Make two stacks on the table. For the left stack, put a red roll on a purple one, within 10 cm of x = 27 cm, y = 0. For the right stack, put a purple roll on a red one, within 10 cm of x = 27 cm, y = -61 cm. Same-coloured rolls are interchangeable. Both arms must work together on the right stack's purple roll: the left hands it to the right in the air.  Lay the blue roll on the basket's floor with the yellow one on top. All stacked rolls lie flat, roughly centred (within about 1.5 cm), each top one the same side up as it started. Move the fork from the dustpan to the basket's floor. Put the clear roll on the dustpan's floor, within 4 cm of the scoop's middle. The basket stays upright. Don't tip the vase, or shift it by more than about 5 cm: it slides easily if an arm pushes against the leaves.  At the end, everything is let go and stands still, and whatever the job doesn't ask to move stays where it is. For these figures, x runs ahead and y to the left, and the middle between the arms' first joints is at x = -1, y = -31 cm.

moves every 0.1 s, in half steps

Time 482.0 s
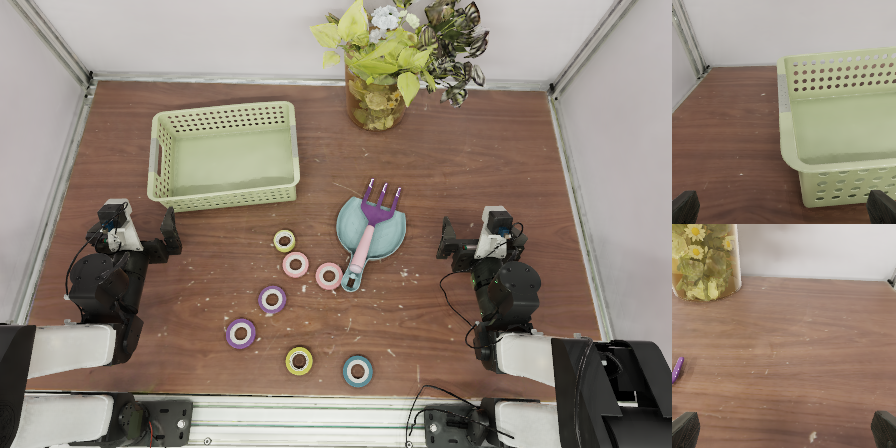C568 R568675324500525597600499500097 L411671327492523597600504507097

R493500500496496498474 L500496500500500500487
R483500500494492495474 L501490502498500501487
R471510494484486492486 L503482500497502500493
R457518489476480488500 L504472499497502500500
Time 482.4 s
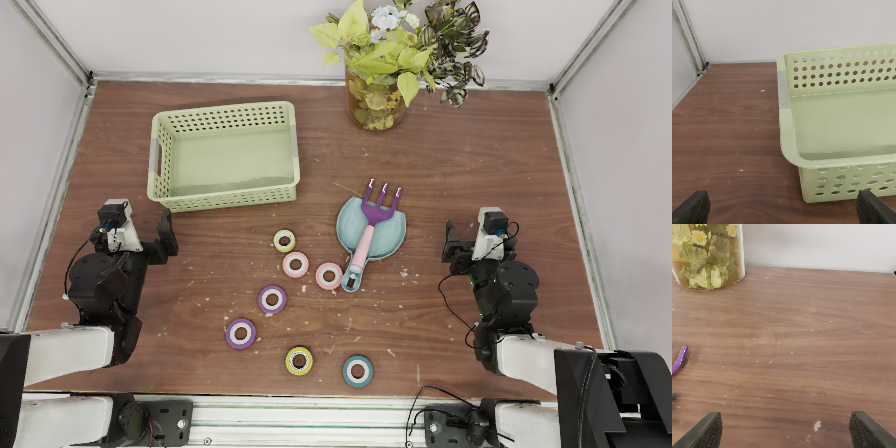C568 R566677323498531595600497503072 L411670327492524597600504507085

R448528481465474484500 L510472497496502501500
R442536473458472481500 L514478495492504499500
R440530470460470480500 L519490486487504500500
R437522469463468480500 L522496479484504499500
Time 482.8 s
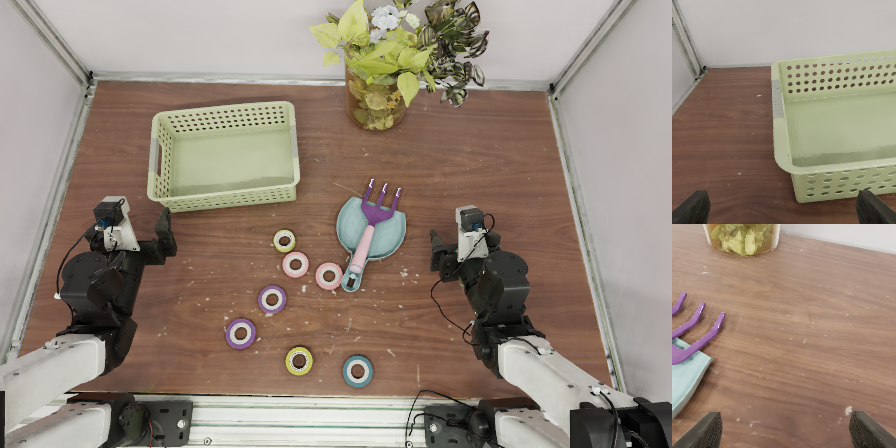C568 R558679319489545588598491517072 L414666325494526596600504505085

R438512471467468480500 L527506472482504499500
R435504473470466480500 L525514466477502500500
R435496473470466480500 L523528460473500500500
R435492473470466480500 L522536456470500500500
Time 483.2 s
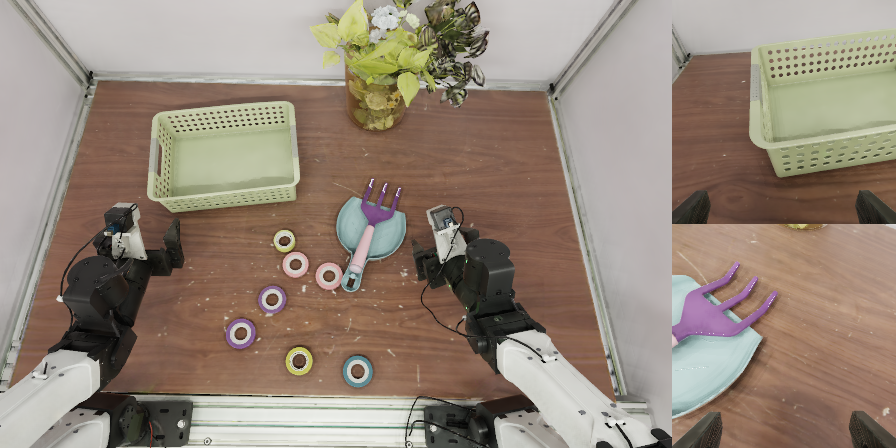C568 R548679316480559579593485534072 L419667320498535594600505500085

R436488471473466480500 L520542453467498500500
R436488468473466480500 L519546448464496499500
R439488465473466480500 L517542445466496501500
R442484466473466480500 L517536445467494502500
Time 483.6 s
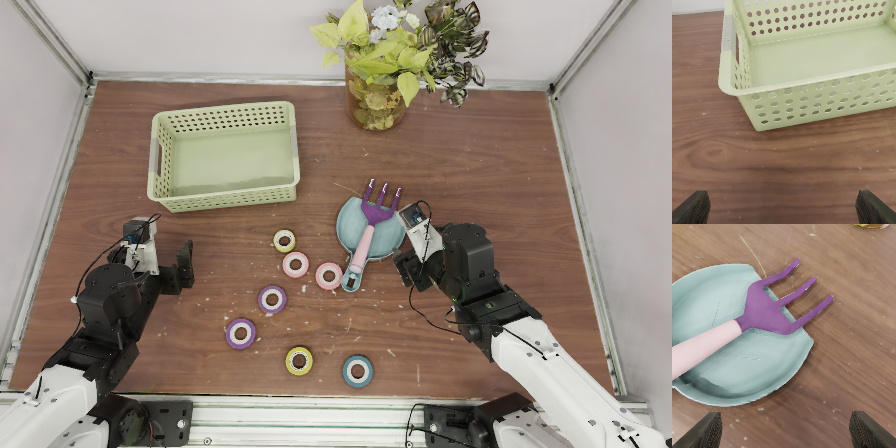C568 R537675312473569567584483552072 L424674312500549587600505497085

R442484466473466480500 L516524448471494502500
R442490463472466479500 L517516450474496502500
R441494461472466479500 L515510449477496502500
R444494462469466478500 L516508448478496501500
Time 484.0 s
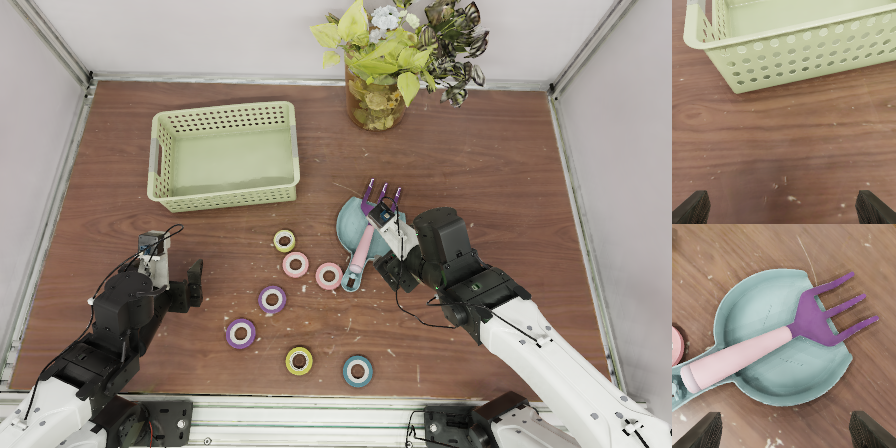C568 R527672309469579554572482567072 L429677304502560580600506493085

R445492463469466478500 L518508447478496501500
R444492462469466478500 L518508444477496500500
R443490457470466480500 L517506442476494501500
R445492453469466478500 L519504441476494501500
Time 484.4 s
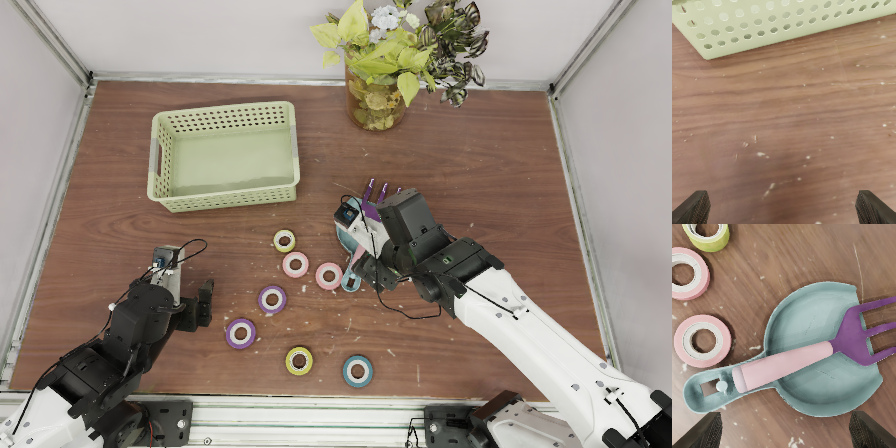C568 R518670306470587539559485580072 L435678296505569573599505488085

R445488459470466480500 L525504439476494501500
R441486464474466482500 L525504436476496501500
R437490469475466484500 L529502436476496501500
R435496473476466485500 L531502434476498501500
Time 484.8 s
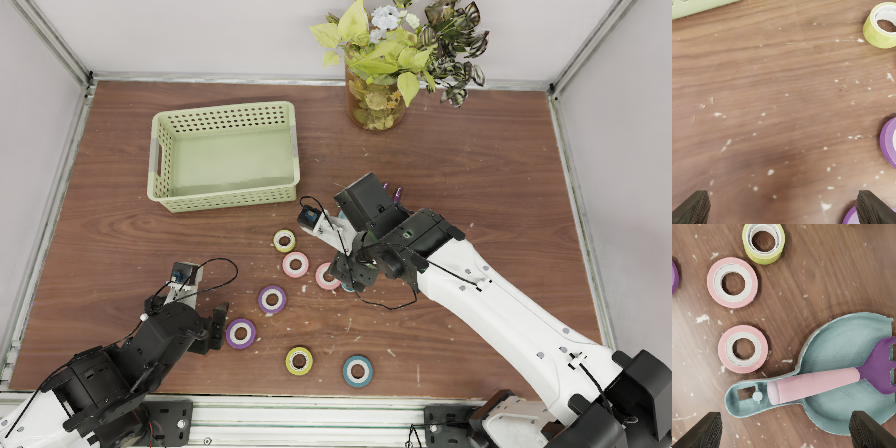C568 R507667304473593526544488589072 L443679286510577563598502481085

R446520475476468485500 L532502436477498502500
R460540477478472487500 L525500444480496503500
R476546475479476488500 L518498457484494502500
R484542479483482490500 L510496467488494501500
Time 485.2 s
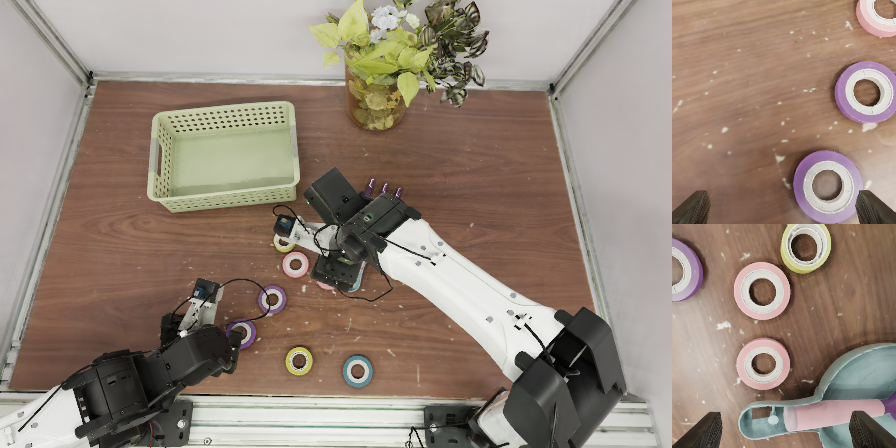C568 R501673302478596514533494594072 L450681276512584553597501477085

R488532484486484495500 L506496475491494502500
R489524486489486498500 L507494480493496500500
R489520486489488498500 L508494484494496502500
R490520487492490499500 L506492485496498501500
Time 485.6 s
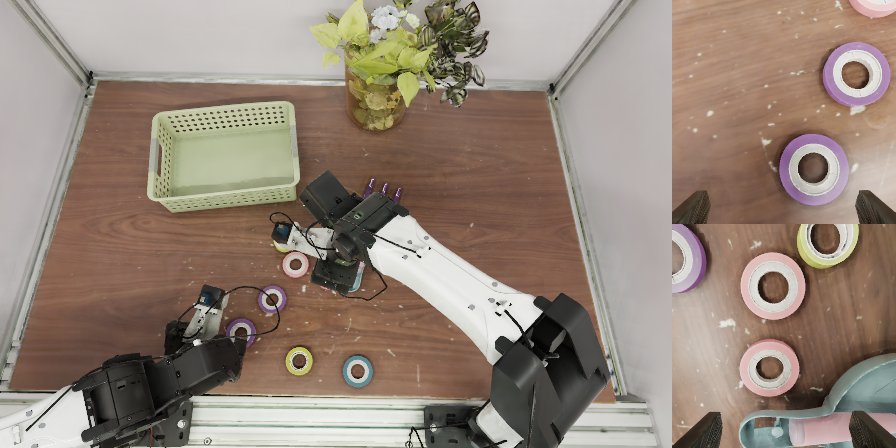C568 R501677301480597510528496596072 L452682273511586550597501476085

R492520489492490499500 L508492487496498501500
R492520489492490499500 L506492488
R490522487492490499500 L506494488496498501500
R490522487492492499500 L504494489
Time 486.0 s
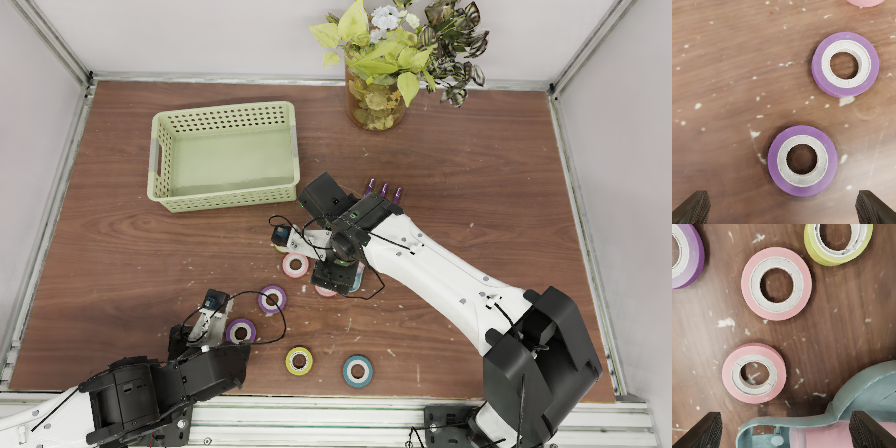C568 R501680301481598508526497597071 L453682271512587548597501475085

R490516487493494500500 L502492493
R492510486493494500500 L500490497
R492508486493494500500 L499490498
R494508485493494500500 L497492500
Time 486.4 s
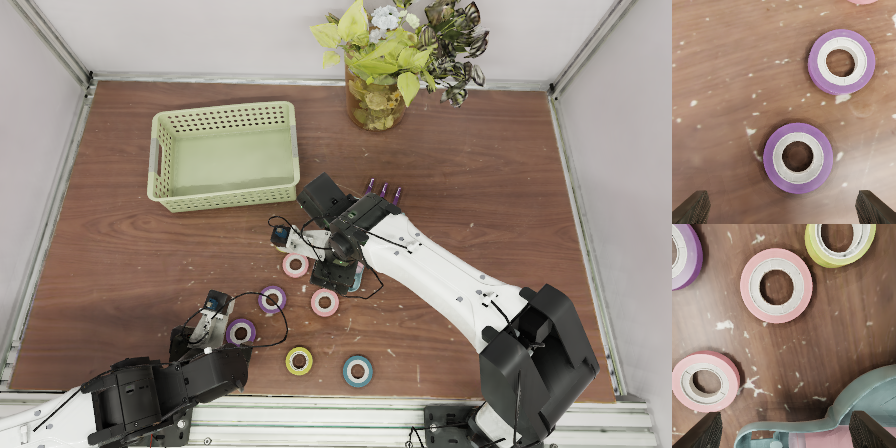C568 R501680302481598508526497597071 L454682271512587548597500476085

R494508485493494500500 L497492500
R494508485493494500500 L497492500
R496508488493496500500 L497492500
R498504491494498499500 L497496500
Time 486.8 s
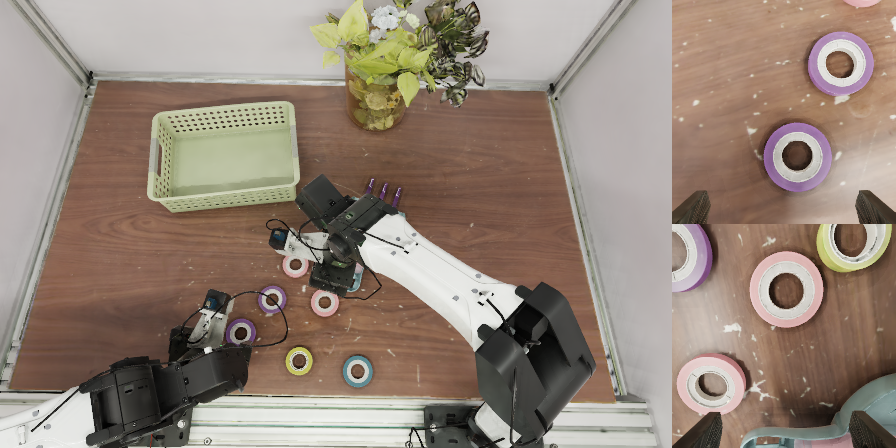C568 R500681300480598506524499597071 L454681271511587547597500476085

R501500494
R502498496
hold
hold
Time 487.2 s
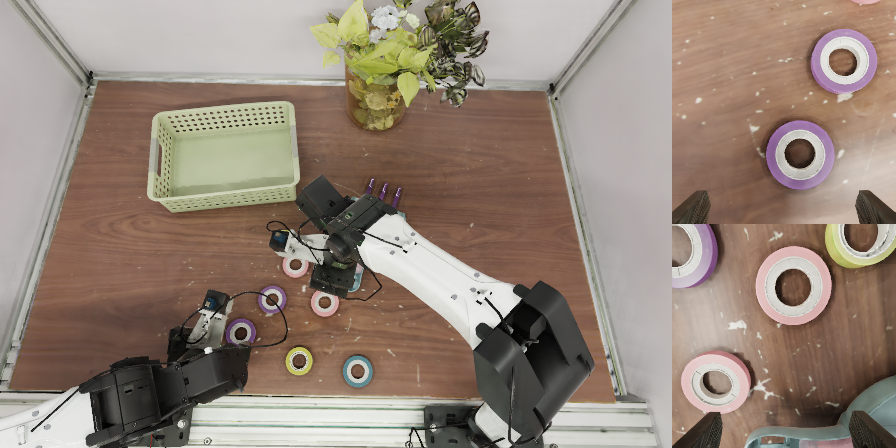C568 R500682300481598504523500597071 L453681270511588547597501477085

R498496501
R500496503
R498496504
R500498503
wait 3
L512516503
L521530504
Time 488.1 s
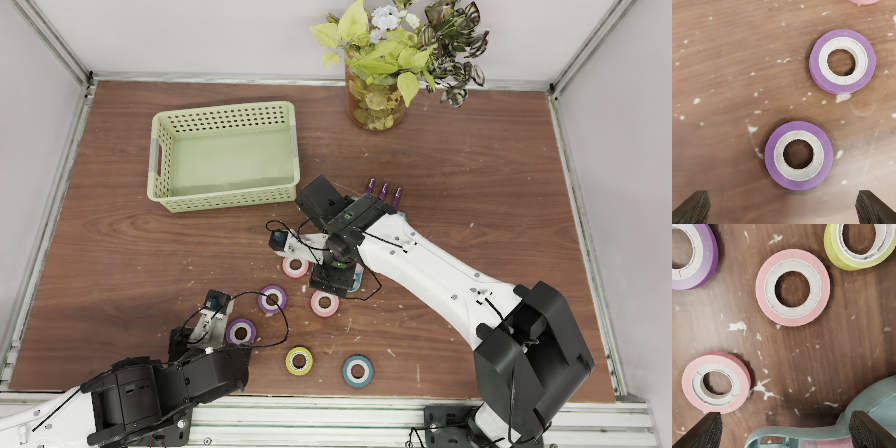C568 R500681300480598504523500597071 L454682271511588547597501476085

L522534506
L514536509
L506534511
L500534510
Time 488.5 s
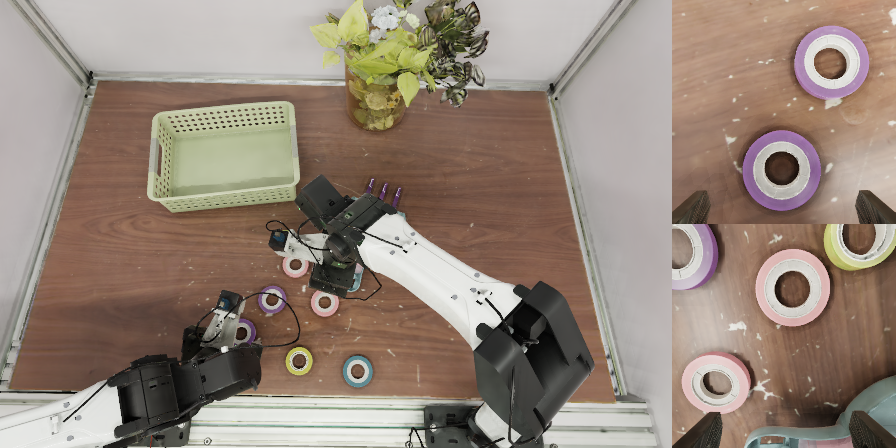C568 R500681300480598504523500597071 L457686271511587547597500476085

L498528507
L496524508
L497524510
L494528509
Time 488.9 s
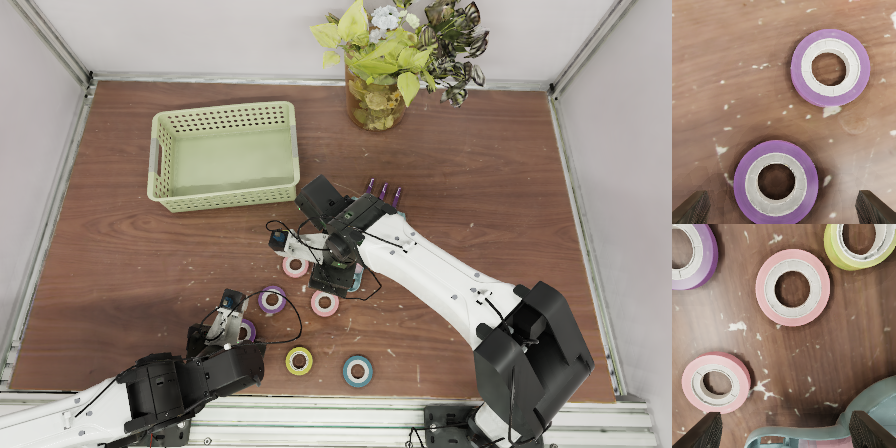C568 R500681300480598504523500597071 L458688273512587548597499477085

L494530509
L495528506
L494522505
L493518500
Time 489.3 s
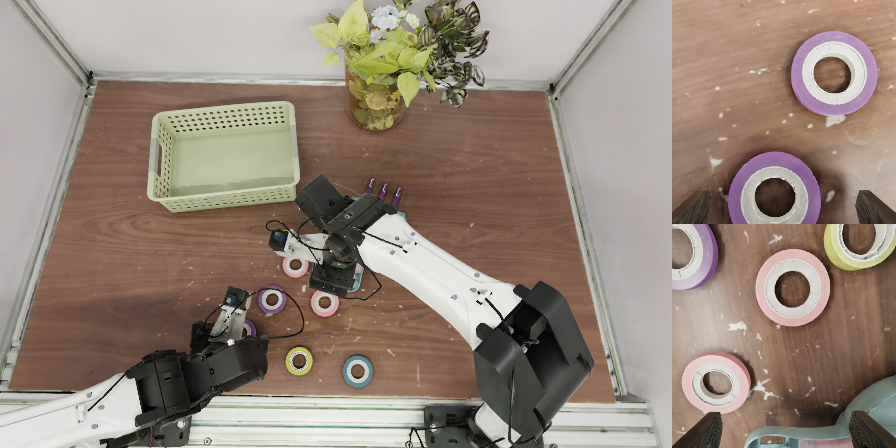C568 R500681300480598504523500597071 L459690274512587549597500477085

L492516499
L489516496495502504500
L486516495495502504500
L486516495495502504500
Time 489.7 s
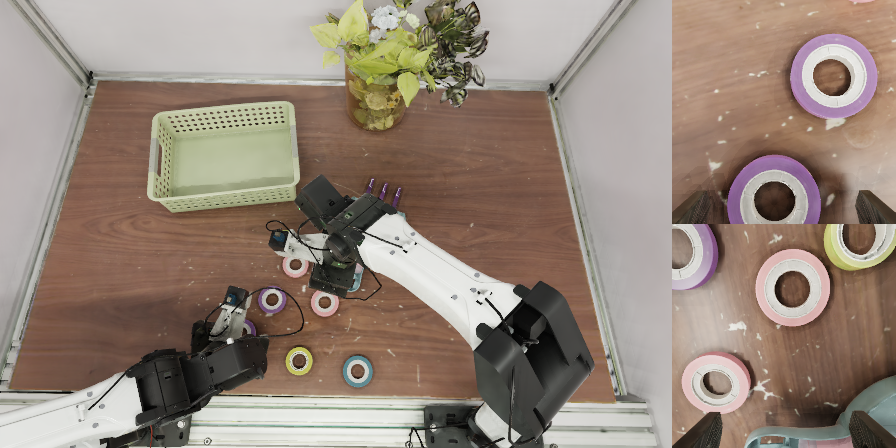C568 R500681300480598504523500597071 L459691274512587548597500477085

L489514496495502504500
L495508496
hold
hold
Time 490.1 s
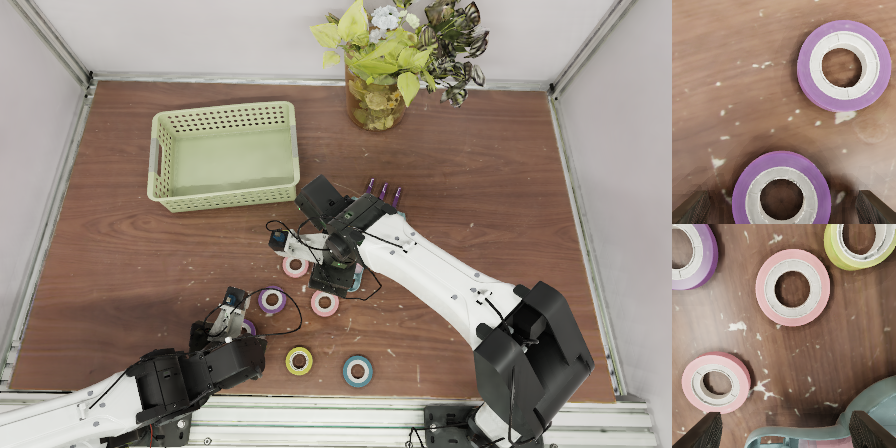C568 R500681300480598504523500597071 L458692274511588547597501476085

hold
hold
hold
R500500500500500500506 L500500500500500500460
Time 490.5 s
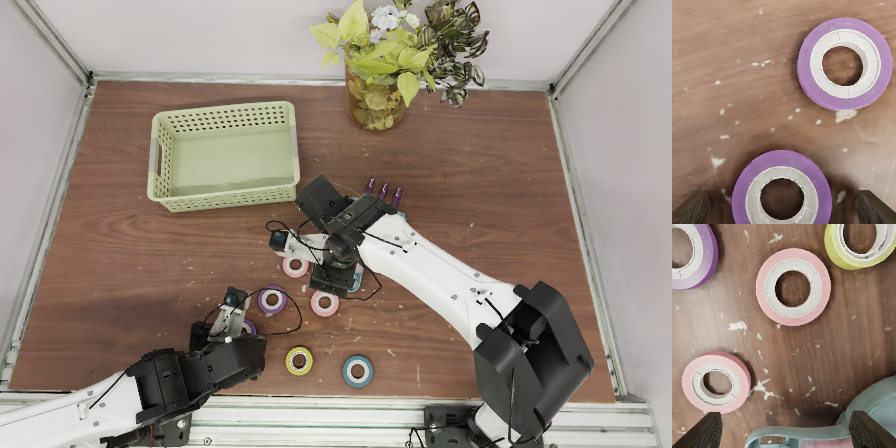C568 R500681300481598504523500597073 L458692274511588547597500476075

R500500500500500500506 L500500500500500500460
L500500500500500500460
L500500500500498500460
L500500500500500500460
